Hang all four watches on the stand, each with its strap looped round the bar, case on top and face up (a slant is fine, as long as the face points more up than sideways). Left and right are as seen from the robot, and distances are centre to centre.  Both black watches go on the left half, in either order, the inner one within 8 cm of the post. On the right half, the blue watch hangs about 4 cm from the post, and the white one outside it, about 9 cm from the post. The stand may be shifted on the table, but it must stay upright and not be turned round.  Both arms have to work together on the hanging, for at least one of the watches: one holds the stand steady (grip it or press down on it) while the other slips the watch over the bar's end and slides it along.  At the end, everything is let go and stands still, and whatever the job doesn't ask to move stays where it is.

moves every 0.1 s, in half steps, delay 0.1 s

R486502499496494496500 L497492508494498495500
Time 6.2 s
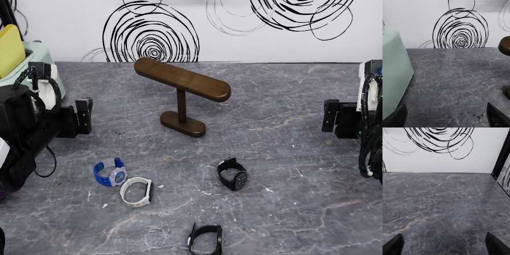C540 R581605391507525597600500493093 L433604396511520597599499489092

R472502497495488491500 L493484513487498489500
R448502493491476485493 L504466520476496482500
R426498491488466481493 L516456524468496475500
R413498488486458477491 L522476520454496472493
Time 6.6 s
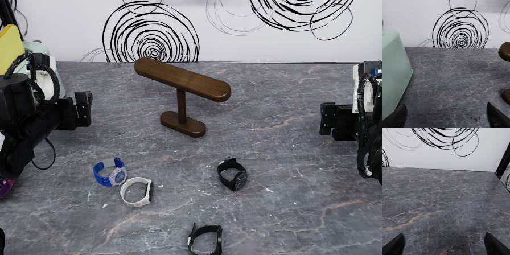C540 R577606390503528596600496498088 L433599398511524597599494490092

R409502486482454474494 L525510512442494473493
R409506484480454472491 L521538510434494474493
R409508480480454472494 L517542510434492474500
R410510474480454472492 L509540515436490474500
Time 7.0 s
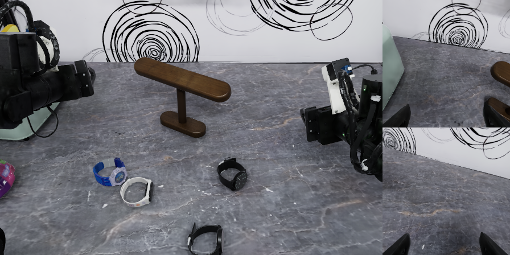C540 R564606388486535592597485520078 L437593404513540591598479495084

R412510472480452472495 L509536515438490472500
R412508470480452472492 L509526513440488472495
R412506470480452472494 L505516511442486471495
R411504466480452472492 L509506507445484469495
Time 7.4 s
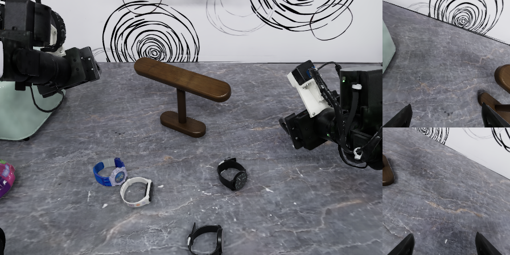C540 R550607384471547583587476544068 L439596409516562577594468506080

R413504464480452474495 L514502501445482469500
R415504464482452474492 L525498494445482469500
R417506464480452474494 L531494491445480469500
R415512462480452474492 L544490484445480469495
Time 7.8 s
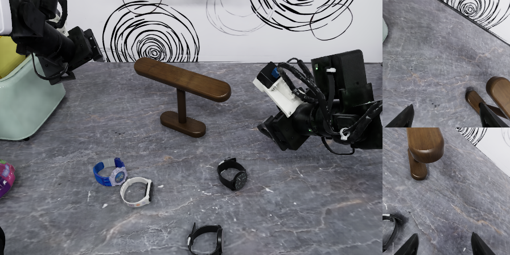C540 R536606380459557571570470565059 L442593413520575563588458522076

R415514462478452474495 L552490481445480469495
R415514462480452474492 L564492480443480469500
R415512464480450474494 L570496480442480471500
R415510466480450474492 L572506484440478472500
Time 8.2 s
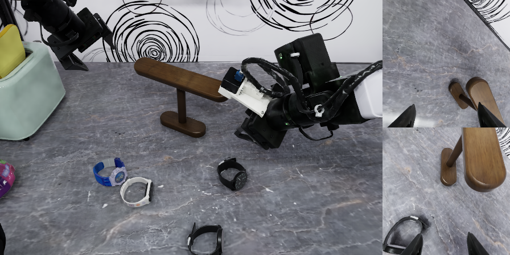C540 R522606377451568555549469582049 L450588415526583548578452540072

R415510466480450474495 L570514486440478472500
R415512466480450476492 L565524494438478472500
R417514464480450476494 L558530497438478472500
R417516464480448476494 L552532501440478472500
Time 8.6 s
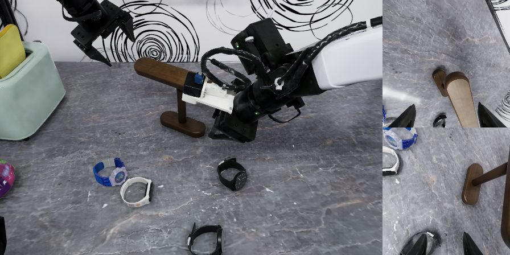C540 R507606375449577538524470592040 L461588419535588531568453557072

R417516466480448476500 L546530498442478473500
R415516466480448476500 L537520487452482478500
R417518466480448476500 L528510478460484480500
R449518465484460480500 L515506469469488487500
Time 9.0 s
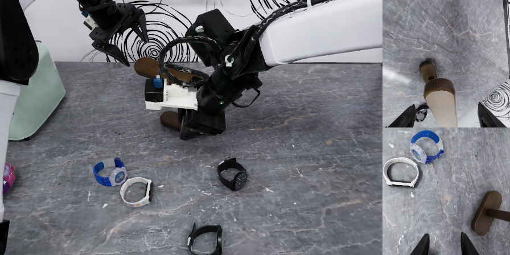C540 R492607374451584521498475597036 L468591424543588518556458571072

R451520463484460480500 L509502473477492492500
R449522463482458478500 L504506478482496496500
R452516472483464484500 L503506484486498497500
R449522467483462484500 L501510486488498499500
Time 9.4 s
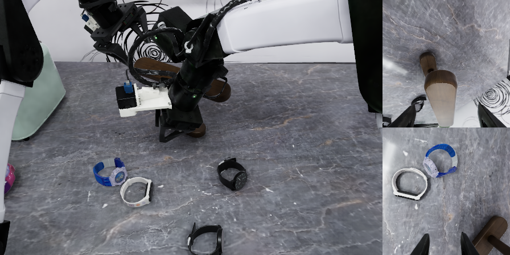C540 R481608373455589510478478595036 L469590422546588513552461576072

R457526462482462482500 L503512486488498499500
R455522468483464484500 L503510488490500499500
R461528462483466484500 L501506494494500499500
R476528458481470484500
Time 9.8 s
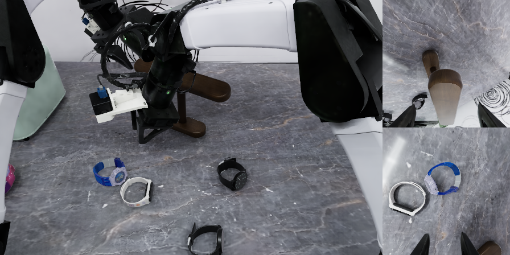C540 R471610373459591501462482591036 L469592421546588510552464578072

R479526462483472484500
R483524464485476487500
R491522463485480489500
R497520466485484489500
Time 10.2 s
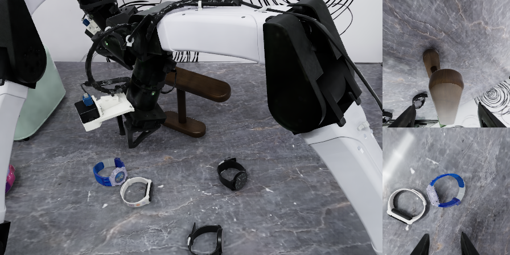C540 R465612372463593495451485586036 L470592421546588509552465578072

R497518468485486491500
R495520469487486491500
R493522467487484491500
R493524465487484491500
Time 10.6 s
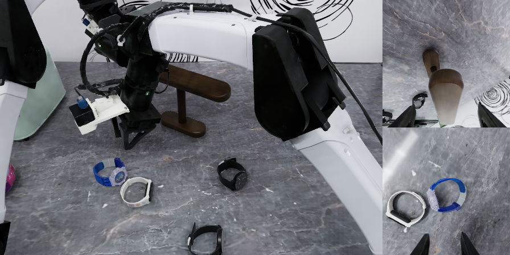C540 R463612372465593492446487583036 L470592421546588509552465578072

R497522468487488493500
R505518470487492493500
R507514472487494493500
R504512476488494495500
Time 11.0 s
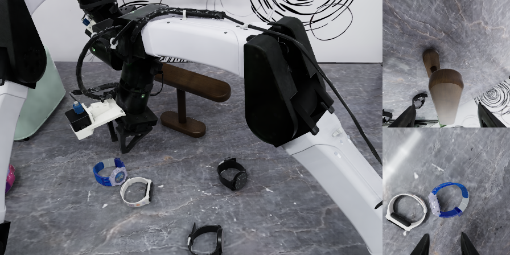C540 R462613370467594490443488581036 L470592421546588509552465578072

R504514476488494495500
R506516474488496495500
R504514478490496495500
R501508484492498497500
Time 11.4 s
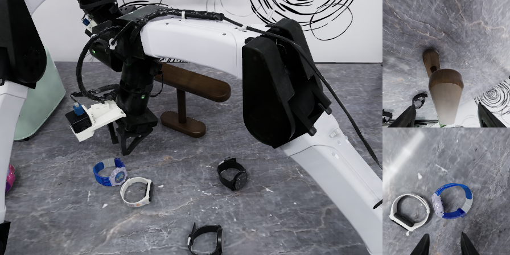C540 R462614369468594488442491581036 L470592421546588509552465578072

R501506490
hold
hold
R500496502
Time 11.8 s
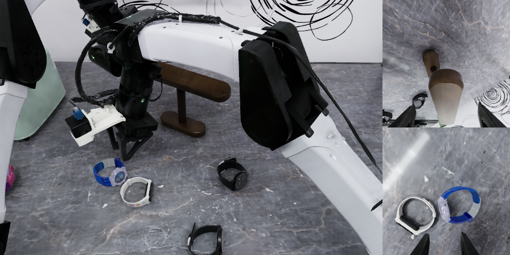C540 R462616367469594484441494581036 L470592421546588509552465578072

R500496504
R500496504
R500496504
R500496502
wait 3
R496518496500494500500 L510518501
R493536489498490500500 L518534504
R493538489498490500500 L518534502
R489548485496492500500 L522526504
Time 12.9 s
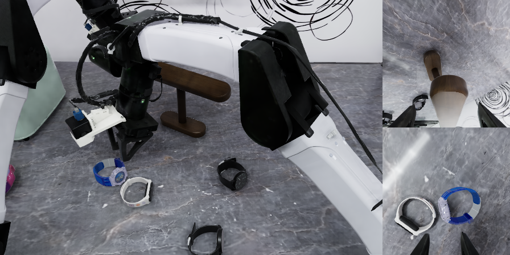C540 R462616367469594484440494579036 L471596420546588507552467579072

R487552485496492500500 L519518510506498499500
R487552487496494500500 L515518509506498499500
R489546489496494498500 L511510507506498499500
R491540491 L507500507506498499500
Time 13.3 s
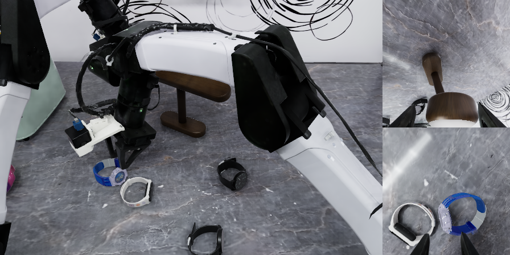C540 R461621366469594482438494578036 L474601421546588506552467579072

R491536491 L504492504506498501500
R489532491 L502488502
R489530491 L500488500
R491534491 L500488500
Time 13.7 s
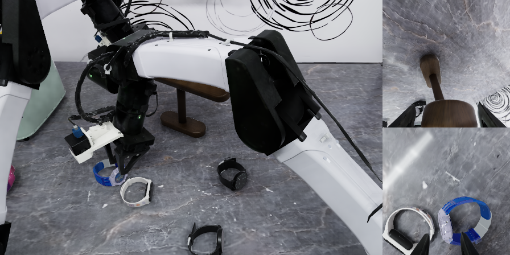C540 R460624365470594482437495577036 L474602421546588507551466579072

R495534491 L500488500
R497530492 L500488500
R501528492 L500490498
R501524492496500498495 L500492498502500500495
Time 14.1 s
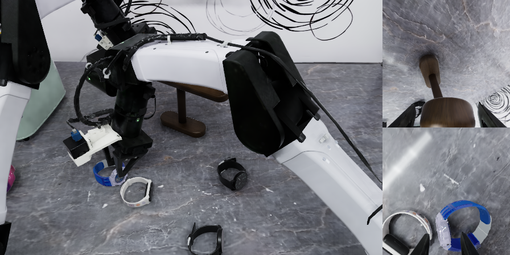C540 R459625365469593482436494577036 L474601422546588509551466579072

R501524490496500498495 L500498498500500500495
R501522490496500498490 L500504500500500500490
R501518492498500498490 L500504500500500500490
R498510496498500500490 L500504500500500500490
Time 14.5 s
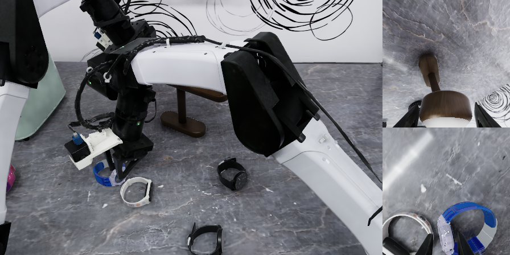C540 R459627364470593481436495577026 L474600421546588509551465578062

R498506498500500500490 L500500500500500500490
R500502500500500500490 L500498500500500500490
R502502500500502498492 L500498500500500500490
R502502500500502498492 L500498500500500500490
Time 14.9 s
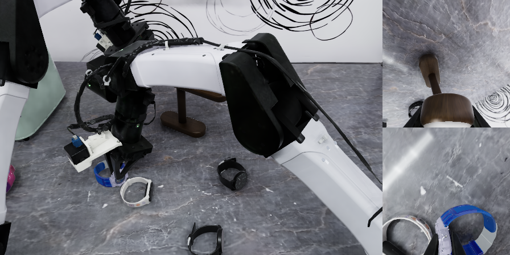C540 R459628364470593481436495577016 L474601421546588509551465578047

R502502500500500498495 L500498500500500500490
R502502500500500498495 L500498500500500500495
R502502500500500500505 L500498500500500500495
L500498500500500500495
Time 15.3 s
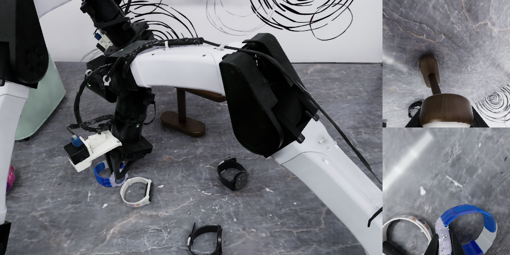C540 R459628364470593481436495577015 L474601422546588509551465578046

L500498500500500500505
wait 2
R508478503
R514452505
R517440508498514504500
R519428510497530508500
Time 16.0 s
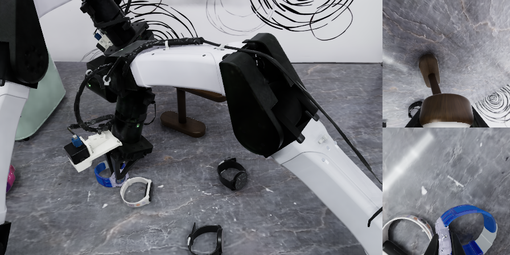C540 R459628363471593480436496577015 L474601421546588509551465579046

R521418512499542514500
R522404520500550522500
R518396528503556528500
R513396533507558533500
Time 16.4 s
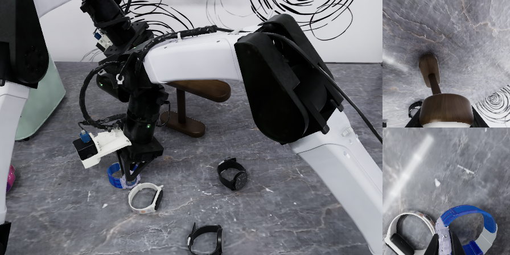C540 R466625361469593481451502587015 L474601421546589509551465579046

R513400535507558535500
R511404535507556537500
R515408537507556537500
R517410538509556537500
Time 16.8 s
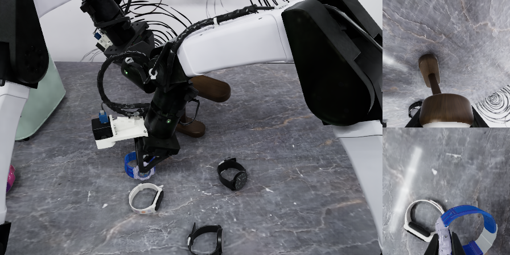C540 R474620361459591489477501597015 L474601421545589509551465579046

R517410538508556539500
R519410538508556539500
R518410542510556541500
R520410544510556541500
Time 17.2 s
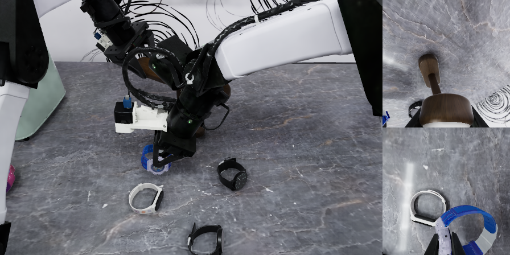C540 R482616361450586500504502600015 L474601421545589509551465579046

R522412544510556541500
R522412546512554541500
R524414548512554541500
R526414549512556541500
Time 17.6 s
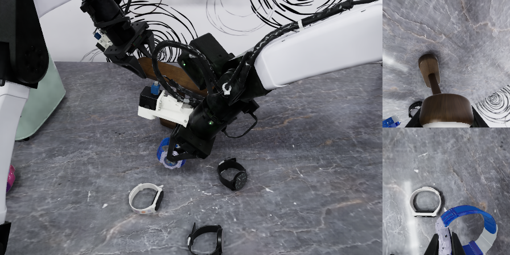C540 R489612362442580512529507596015 L474601421545589509551465579046

R526414551512556541500
R526412551512556543500
R526412551514556543500
R528412551514554543500
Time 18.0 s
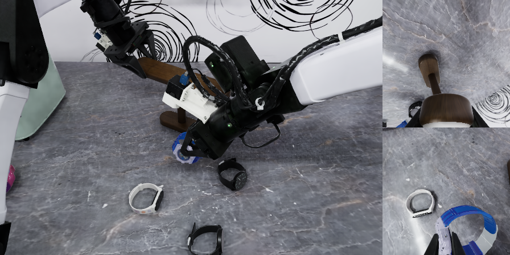C540 R496609363437573525551514585015 L474601421545589509551465579046

R528412551514554545500
R529410555514554547500
R529410553514554547500
R529408553514554547500
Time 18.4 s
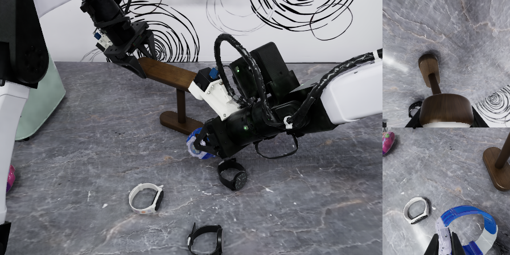C540 R502607364435566539567525570015 L474601421545589509551465579046

R527408553516554550500
R529408555515554552500
R531408555515552552500
R531406557515552552500
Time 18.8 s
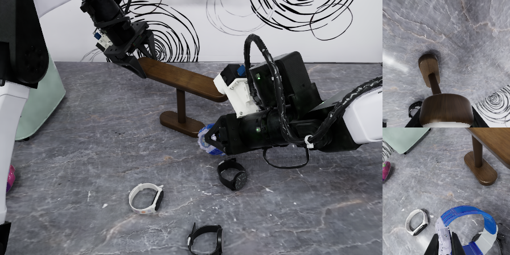C540 R507605366436557551576538552015 L474601421545589509551465579046

R531404557517552554500
R531404557517552554500
R533406557517552556500
R533406559517552556500
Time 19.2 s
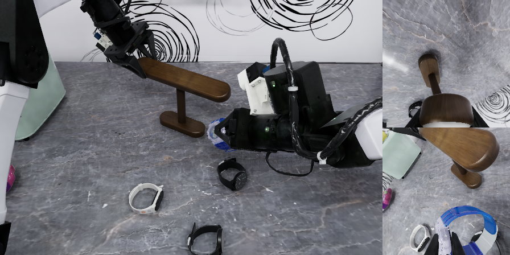C540 R512603369440549563578553534015 L474601421545589509551465579046

R533406559517552556500
R535406561517552556500
R535410561517550556500
R533418559517546554500
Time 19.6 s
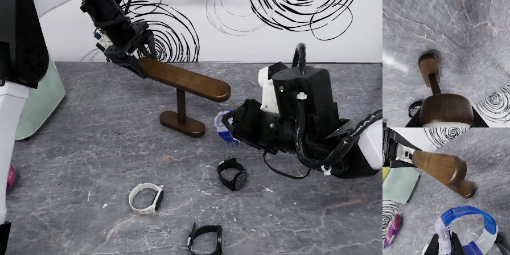C540 R515600373446539574572568516015 L474601421546589509551465579046

R527428553516540546500
R524430546516534540500
R522426544519532536500
R522430544519530534500
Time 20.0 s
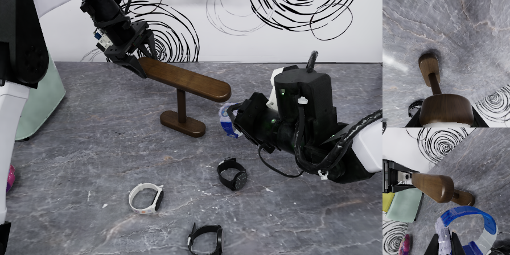C540 R518599378452533581562578504015 L474600421546588509551465579046

R522434542517528532500
R520436540517526530500
R521434538518524528500
R517434534520520524500
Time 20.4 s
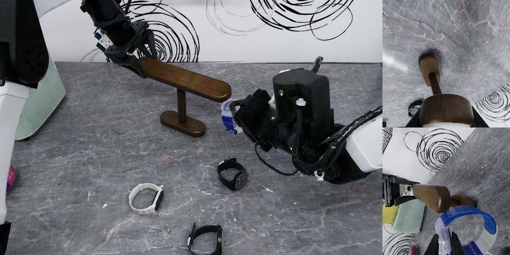C540 R519598381457530585555584498015 L475600421546588509551465579046

R515434530520518518500
R514434525521514516500
R512436523521512514500
R510438523519512512500
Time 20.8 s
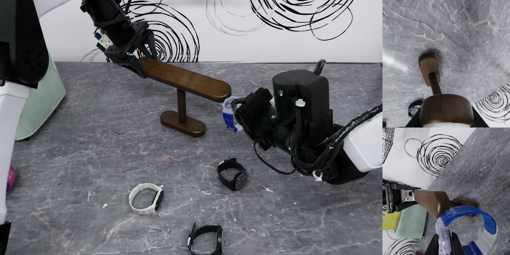C540 R520598382459529586552586496015 L475600421546588509551465579046

R510438521519512512500
R510444519517510510500
R505450516515506509500
R501458512511504507500
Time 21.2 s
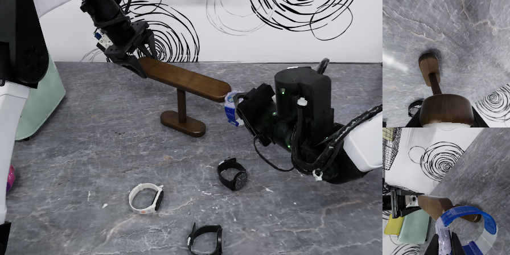C540 R521595383462524589549587498015 L475600421546588509551465579046

R497470506508500505500
R498486500
hold
R498508498
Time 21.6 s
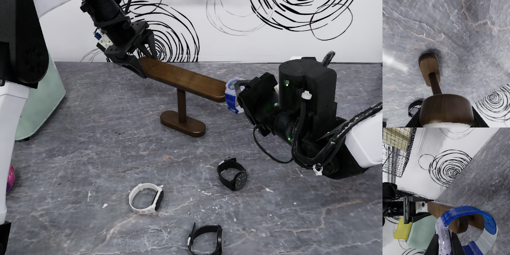C540 R521589385462518591546589502015 L475600421546588509551465579046

R498510498
R498508498
R498508498
R498508498
R498508498
R498508498
R500508498
R500508498
R502508498498496498500
R502508496500492498500
R502508496500488500500
R498508496502484500500
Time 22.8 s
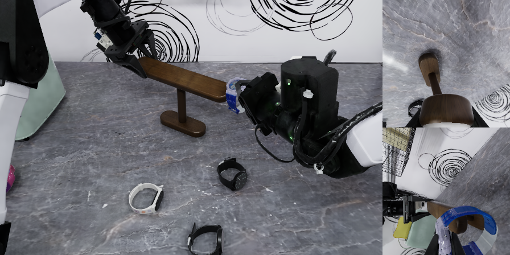C540 R522590385461519590547588502015 L475600421546588509551465579046

R490504503502484502500
R481500512504486502500
R472502518504484502500
R466496523506484503500
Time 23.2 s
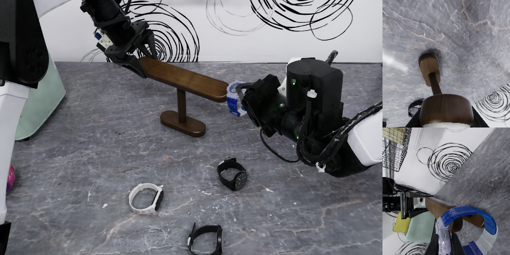C540 R522593386456521587547588503015 L475600421546588509551465579046

R464482525508486505500
R460476524510488505500
R455476528510490505500
R449482531508492505500
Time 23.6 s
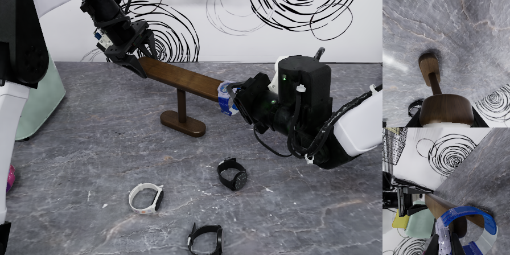C540 R517593389451521584547588506015 L475600421546588509551465579046

R445484533506494505500
R441484531506494505500
R456484520506496505500
R462488519506498503500
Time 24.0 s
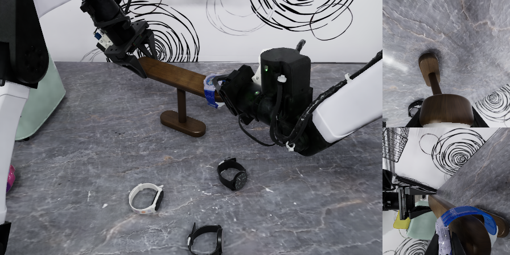C540 R510592395448520583546588508015 L475600421546588509551465579046

R466492517
R464492521
R472492516
R479494514
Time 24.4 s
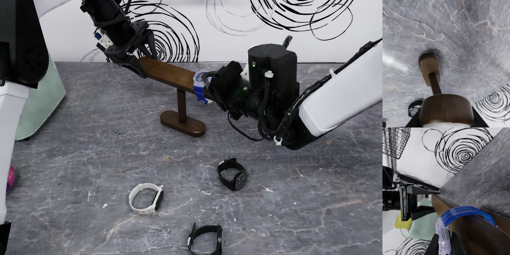C540 R505592397446519582546588510015 L475600421546588509551465579046

R481496514502502502500
R479498514
R479500514
R479500512
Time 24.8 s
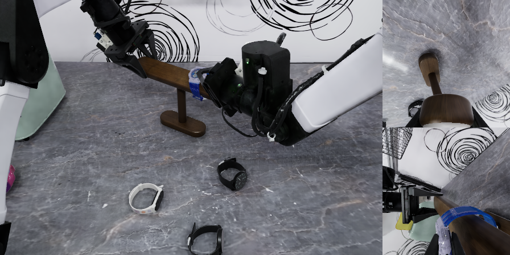C540 R503591399446518582545589511015 L475600421546588509551465579046

R481502510
R487504509
R491504505
R493506505
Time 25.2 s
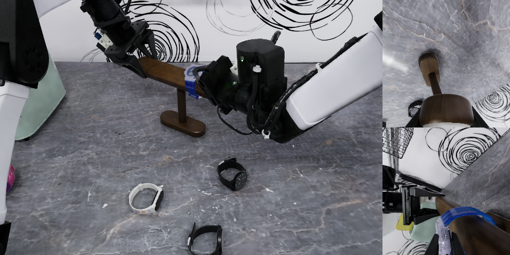C540 R501590400445517582545589511015 L475600421546588509551465579046

R494504503
R494504503
R494504503
R498502502
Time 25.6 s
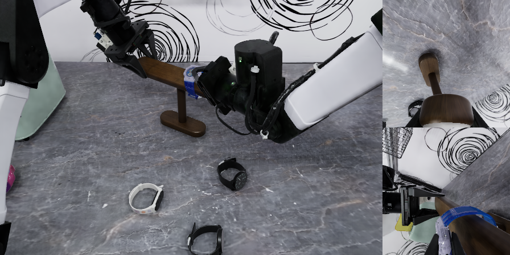C540 R501591400446517582545588511015 L475600421546588509551465579046

hold
hold
hold
hold
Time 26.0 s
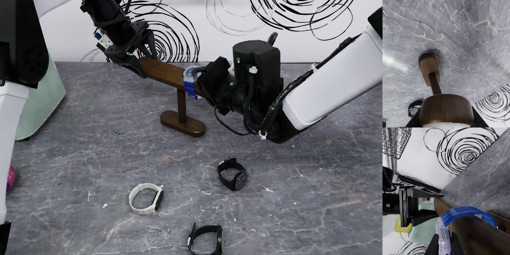C540 R501591401447518583545589510015 L475600421546588509551465579046

hold
R498498500502498500514
R498498500502498500511
R498498500502498500507
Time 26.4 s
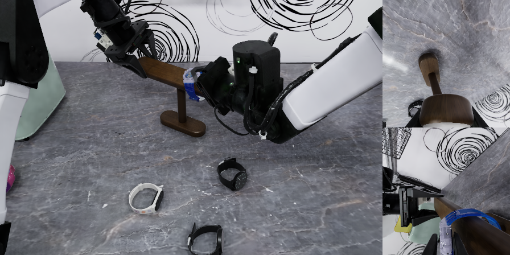C540 R500591401447518583545589510022 L475600421546588509551465579046

hold
hold
hold
R500502500494502495500
